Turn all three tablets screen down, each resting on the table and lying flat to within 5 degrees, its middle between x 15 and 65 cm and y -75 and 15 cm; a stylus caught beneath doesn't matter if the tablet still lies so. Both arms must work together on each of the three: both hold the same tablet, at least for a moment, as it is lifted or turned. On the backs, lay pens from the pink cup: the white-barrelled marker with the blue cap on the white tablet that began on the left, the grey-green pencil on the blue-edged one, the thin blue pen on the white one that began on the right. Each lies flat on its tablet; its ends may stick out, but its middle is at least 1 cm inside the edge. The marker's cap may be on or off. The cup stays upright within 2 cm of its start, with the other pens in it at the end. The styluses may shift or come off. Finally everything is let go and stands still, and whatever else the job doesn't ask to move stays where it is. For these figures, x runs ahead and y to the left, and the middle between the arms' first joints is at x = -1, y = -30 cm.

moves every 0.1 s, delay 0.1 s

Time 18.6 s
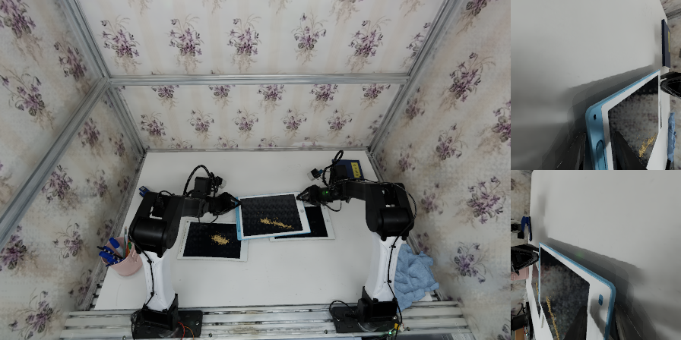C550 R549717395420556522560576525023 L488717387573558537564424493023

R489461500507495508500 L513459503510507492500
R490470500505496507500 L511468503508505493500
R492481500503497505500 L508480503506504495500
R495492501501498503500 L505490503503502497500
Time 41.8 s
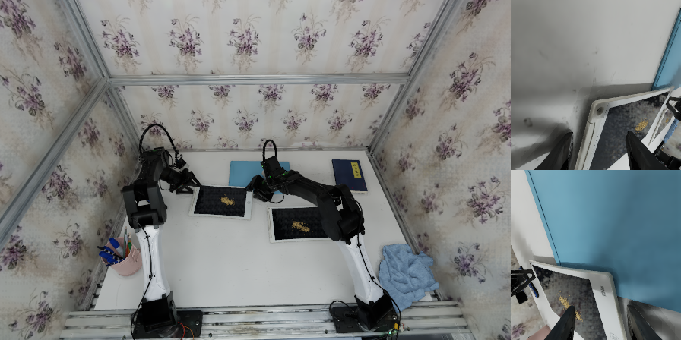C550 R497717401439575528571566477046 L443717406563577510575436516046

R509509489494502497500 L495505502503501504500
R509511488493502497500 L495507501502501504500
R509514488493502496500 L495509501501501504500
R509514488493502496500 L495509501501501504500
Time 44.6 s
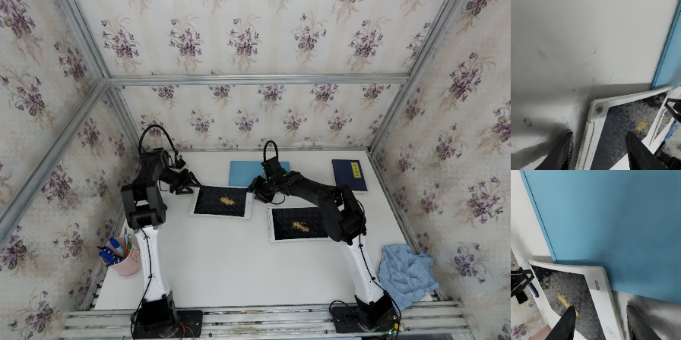C550 R499717400441576526571565473045 L443717406563576512575436516046

R492517500497497498500 L506512501499498503500
R489516500499497499500 L509511500
R486516500500497501500 L512511500
R484515500500497501500 L514511499499502501500
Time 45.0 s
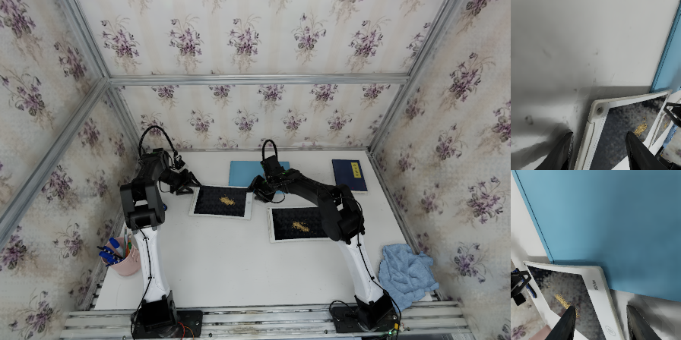C550 R499717400442578525572563472045 L443717406562577515575436517046

R482515500501496502500 L516511498498502501500
R481513499501496502500 L515510496497502500500
R481512499501496503500 L514509495497502499500
R478506503504495505500 L517506497499503498500
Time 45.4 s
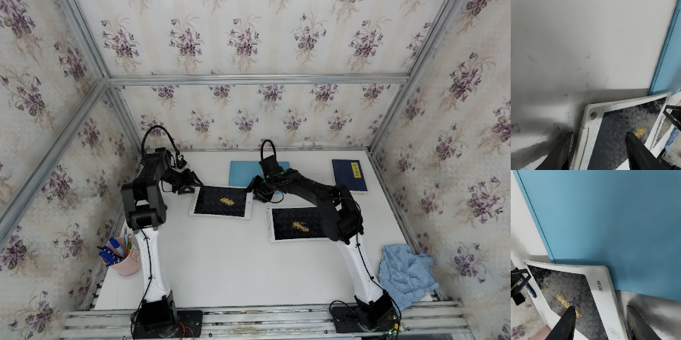C550 R497717400442578524573563472045 L445717407562577515575436516045

R473500507506495507500 L519504499500504497500
R475494507514493511492 L516504499507507493492
R476489508521491514492 L513505498513509489492
R476483506527488518484 L515499495517512484484
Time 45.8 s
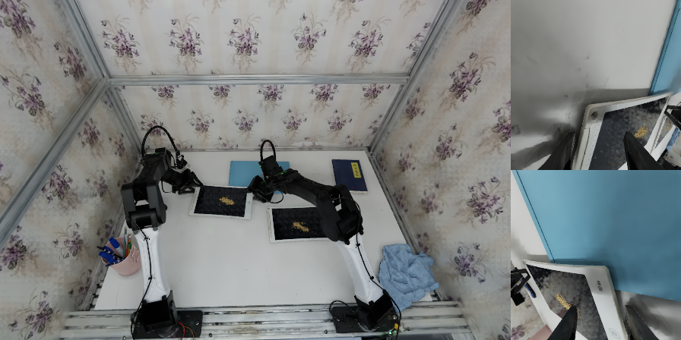C550 R498717399441576526572565474038 L444718407563575518575434512038

R474476505531485519488 L518492495519513481488
R474471504533482519489 L520486494520515480489
R474466503535480519495 L522479492521517480495
R477467502530482517500 L520478492517515484500
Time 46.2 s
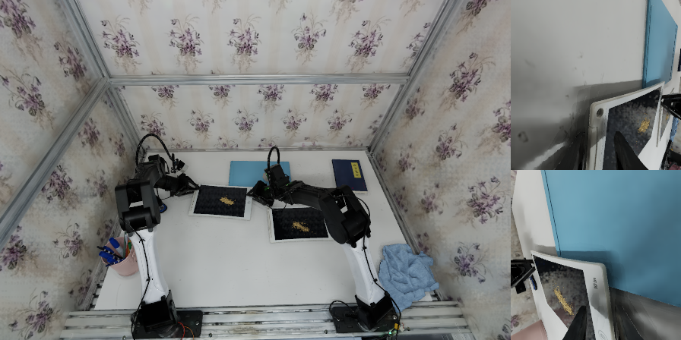C550 R498718398433566534568573491023 L443718405573565523567426495023

R480469502524485514500 L516477495514511486500
R484470502520488511500 L511476497511508487500
R488472502517490509500 L507476498510506487500
R489473502515491508500 L507476499508505488500
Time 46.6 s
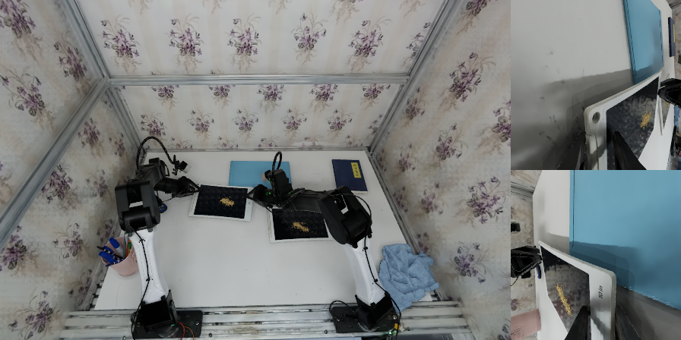C550 R496718397426556537562578508022 L445717403578559522563425479022

R489473502513491507500 L509476500507504488500
R489473503512492506500 L509477501505503489500
R489473503511493506500 L509477502505502489500
R489473503511493506500 L509476502504501489500
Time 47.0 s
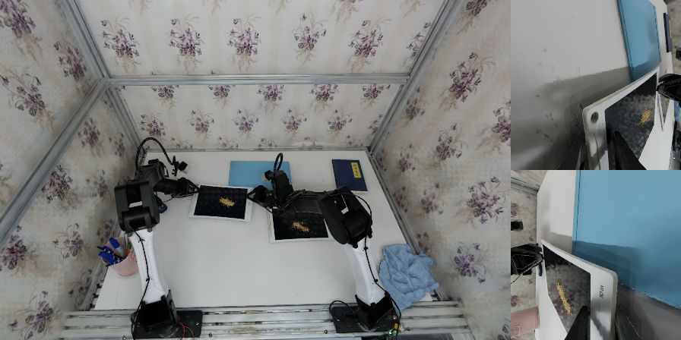C550 R496718397425555537562578510022 L445717403579557521561424476022

R489473504510493506500 L508477503504501490500
R489474504510494506500 L508477503504501490500
R490474505509495506500 L507479504504501491500
R490475506509496505500 L506481505504501493500
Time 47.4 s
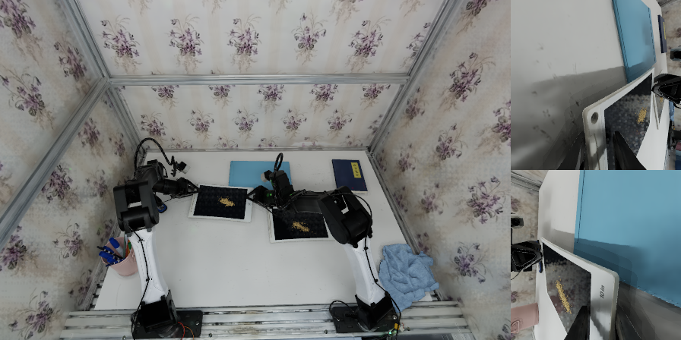C550 R496717396423554535561578513022 L445716402581554522558422477022

R491477506508497505500 L506485504504501495500
R492480506507499504500 L505491502503501496500
R494483506505500504500 L504496500
R495485506504501503500 L502499500
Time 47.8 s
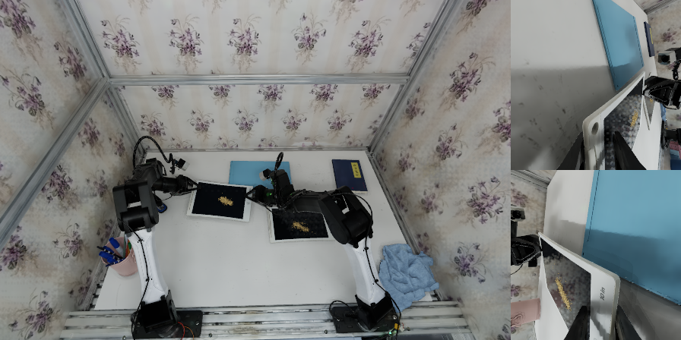C550 R495715396421550534559579519023 L446711403585548523553419473022

R496487506503501503500
R497488505502501502500
R498490505 L500502500
R499492504 L500502500
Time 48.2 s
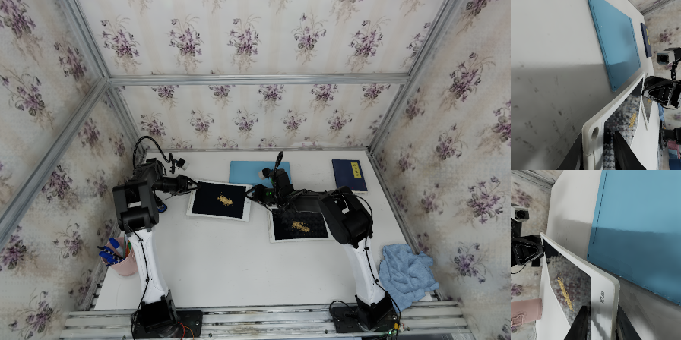C550 R494714396420549535558579520023 L447711403585547523552419473022

R499492504 L500502499
R499493503 L500502499
R499493503 L500502499
R499494502 L500502499
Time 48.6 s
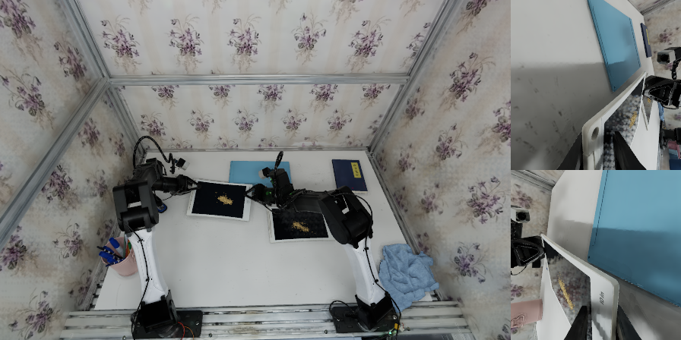C550 R494713397420549535558579520022 L447711404585547523552419472022

R499494502 L500502499
R499495502 L500502499
R499496501 L500502499
R499496501 L500502499
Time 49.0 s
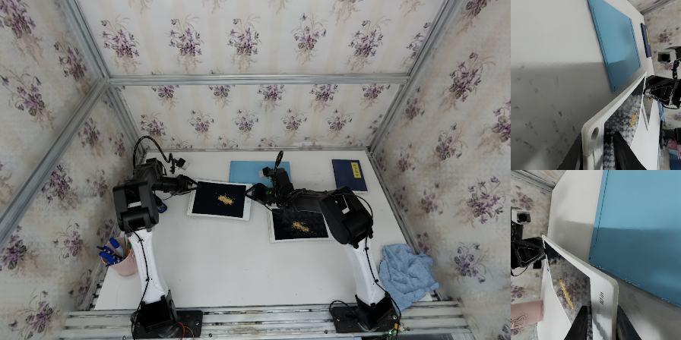C550 R494713397421549536558579519022 L447711404585547523552419472022

R499496501 L500502499
R499497501 L500502499
R499497501 L500502499
R499497501 L500503499
R499498501 L500503499
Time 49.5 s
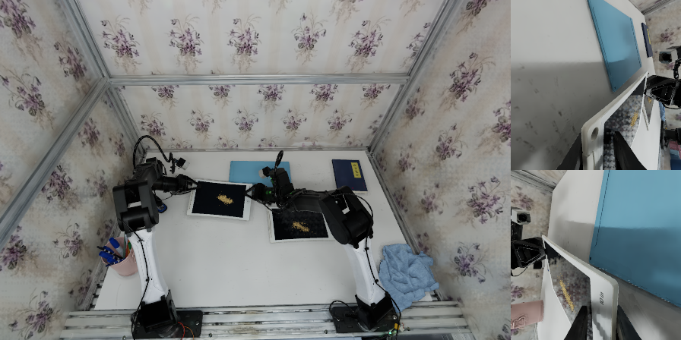C550 R494713397421549536558579520022 L447711404585548523553420472023

R499498501 L500503499
R499498501 L500503499
R499498500 L500502499
R499498501 L500502499
hold
R499498500
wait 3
R496492497508496500500 L503495496506504500500
R493485493515493499500 L506490492513507500500
R493480490522490496500 L505483489520511501500
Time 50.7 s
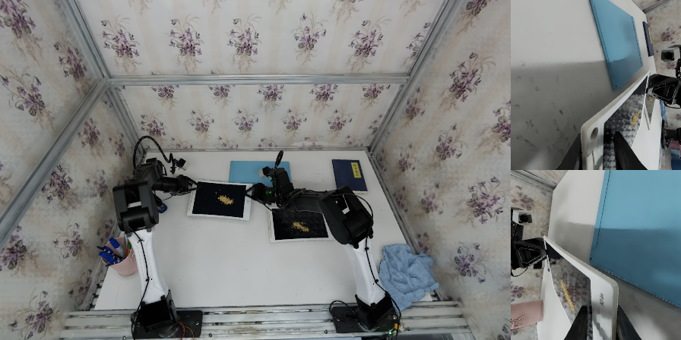C550 R494712397420549536558578523022 L447711402584548523553421470024

R493478487526488494500 L505477490525513502500
R493479485527487492500 L505475490527514503500
R492485482526487491500 L504477488527514504500
R492491479525487489500 L504480486526514504500
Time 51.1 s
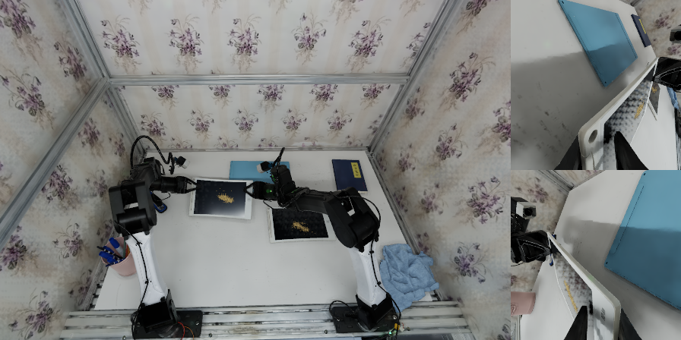C550 R494702396419543540558567546023 L447704399585546525552433448024

R491496477524487488500 L504482485526514504500
R491500474523486487500 L505483483526515505500
R491505472522485486500 L506484482526515505500
R490511468521484485500 L507485481526516505500
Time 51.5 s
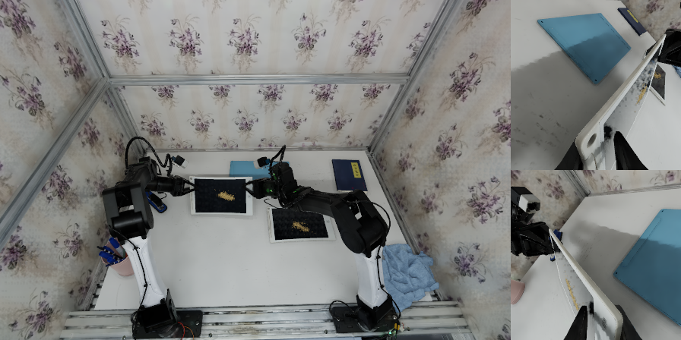C550 R493694395419539543558550564023 L446700395585547526550448430024

R489517465519483483500 L508485480526516504500
R489524462517482482500 L509485478524517504500
R490530460515481480500 L509484476523518503500
R493540458511481478504 L509483475521520503504
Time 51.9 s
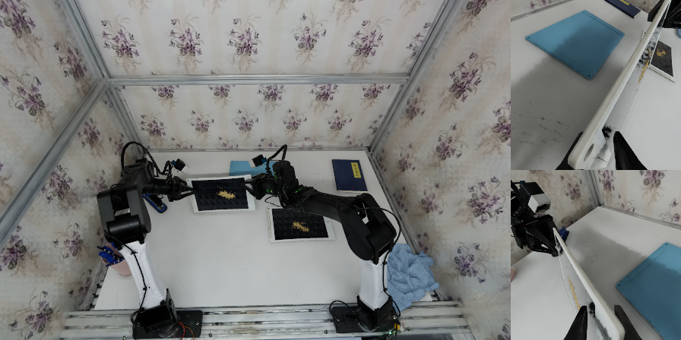C550 R491683390416533543552522583023 L446698388583550524541474413023

R496550458507481476500 L508482475520520502500
R503560460502482473500 L505483475518520504500
R514565467500485471500 L495484477518517505500
R519566470498486470500 L491484477517516507500
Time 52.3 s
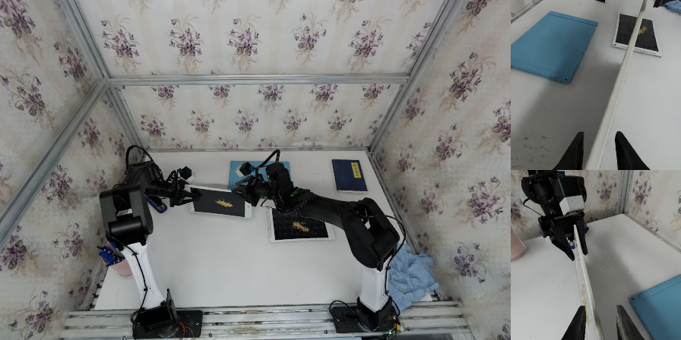C550 R484680380412535533534498594026 L450697380584554512519492402026

R520565470497485469500 L490485477515517508500
R518560468496485468492 L489488477513515509492
R518557467497486467492 L489492478512514510492
R520553469499491468486 L487492481511508511485
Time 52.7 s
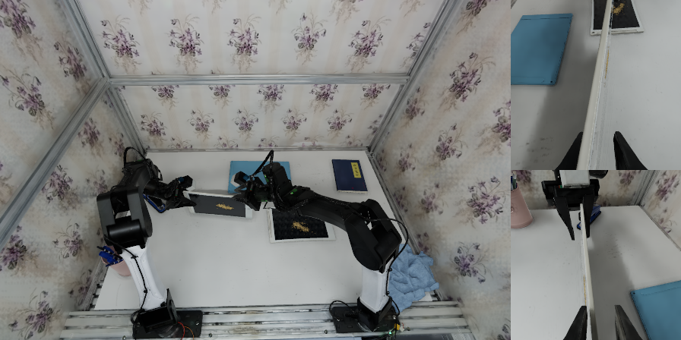C550 R484683374414545525520484597021 L449697374579561506502506400021

R523553473501495467488 L486492483510502511487
R524546478506502471490 L487486486514496506490
R524537485511508476493 L488481489518492501494
R527530496517511480495 L490477494521491497495
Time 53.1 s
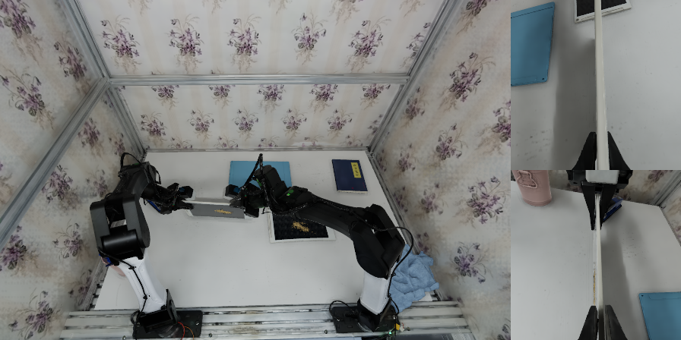C550 R481682363420555521505470595006 L446695367570570511494522403005

R528525505522512482500 L490476501524492496500
R527531520524512482500 L490482513526494498500
R527538530525513482496 L489489520527495500496
R527542540525514482496 L490494525527495502496
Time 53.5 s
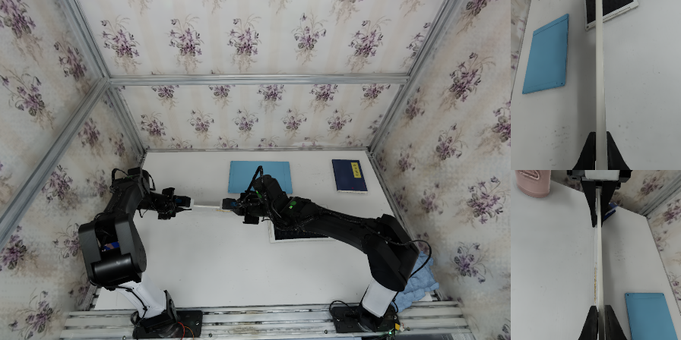C550 R482679359421552534504449586005 L447691366570565530496545411005

R528543545526515483496 L491496527528495503496
R528542550528516485496 L491497528529494504496
R528543555530518487496 L490498530530493505496
R530553554530520489496 L492506528530493505496
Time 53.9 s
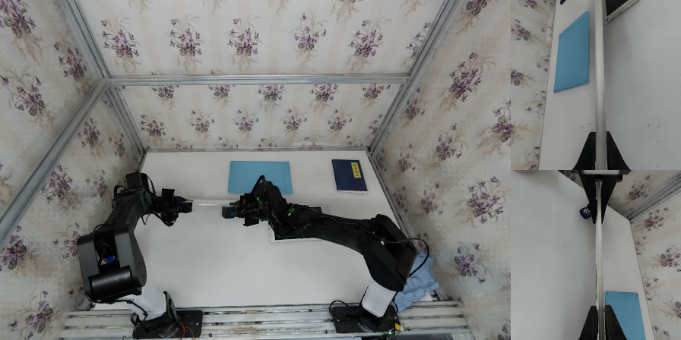C550 R482683364423545545501430571005 L446692372567556549498567426005

R530546547523520490496 L493503522522495503496
R532550544523521491496 L496507518522496502496
R533549536519520490496 L498514511520497501496
R534556528514519489496 L500528502518497499496
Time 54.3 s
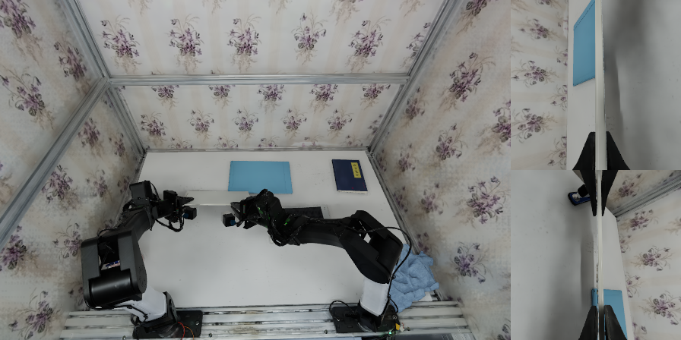C550 R482690369424536555503418557005 L446696376562548562497581441005

R534557522510519488496 L502535497516498498496
R534549523505518487514 L502526500509499497514
R534540525501518488508 L501515502503500498508
R531530525500517491521 L500499505503500499521
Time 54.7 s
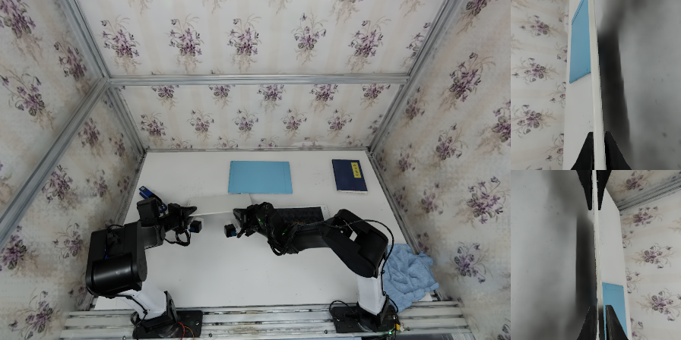C550 R484698370429533562502412548015 L449709373560543567499585447015

R526535517496513490513 L497490508504499498513
R519540509495511490525 L499492505505499498524
R515548503493510489517 L502494503506499498517
R512555497493509489521 L504498498506500497521
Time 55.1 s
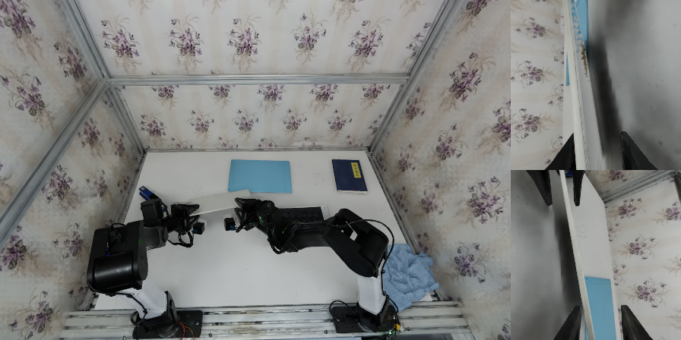C550 R485694374432528568507410543044 L450710373560544567497585448043

R510562493492508489512 L504500497506500496513
R512570488490507488511 L500503496505499496510
R517569493489507488505 L497500500504499496500
R522570492489508487500 L495502499503499496500
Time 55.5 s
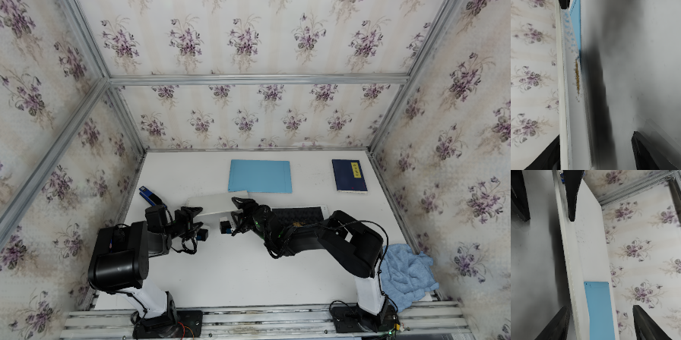C550 R482695371432525569508409541059 L453713369560543567496586449058

R525568495489508487500 L495497502504500496500
R525568496489508486500 L495498501503500496500
R525571493488507486500 L496502497500500495500
R526569494488507486500 L496500498501500495500
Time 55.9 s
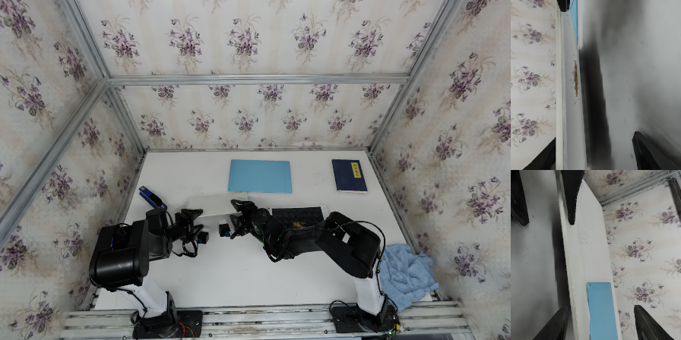C550 R481696369432525569509409541060 L453714368560542568496586450059

R526568494488507486500 L497500499500500495500
R526570492488507485500 L496503496499500495500
R526569493488507485500 L496501498500500495500
R527572494488507483500 L496500498500500495500
